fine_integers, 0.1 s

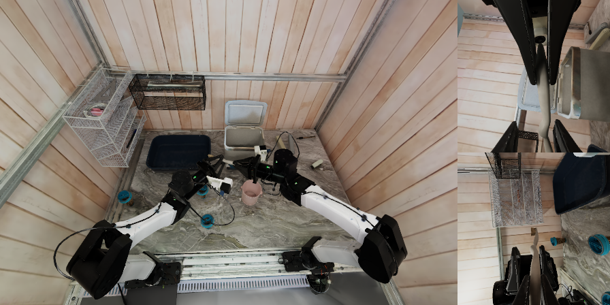R 307 -31 277, 48 86 -19, -11 -16 -98, 9. L 328 25 276, 65 -76 9, -3 -14 -99, 37. Camera -92 52 865, 61 -8 -79, -9 -100 3
30728,-3065,27716,-17141,4624,-3616,929,32795,2508,27620,-7432,17181,-19546,3743

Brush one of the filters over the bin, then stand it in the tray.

30762,-4163,28019,-17058,4599,-3978,0,30695,7432,25138,-9649,17069,-19106,3774
